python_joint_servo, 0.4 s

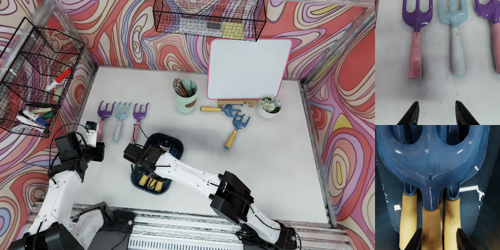R joints 67 137 119 -69 1 81, 189 138 51, 5 5 -100, -25 -97 -6, 37. L joints 25 64 29 -17 12 24, 275 391 88, 63 6 -78, -1 -100 -9, 43. Camera 35 18 857, 42 2 -90, 9 -100 2
right.servo_j([1.173, 2.387, 2.078, -1.196, 0.016, 1.413])
right.gripper.move(0.037)
left.servo_j([0.431, 1.118, 0.507, -0.296, 0.210, 0.424])
left.gripper.move(0.043)

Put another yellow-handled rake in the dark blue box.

right.servo_j([1.086, 2.310, 2.233, -1.348, 0.086, 1.546])
right.gripper.move(0.038)
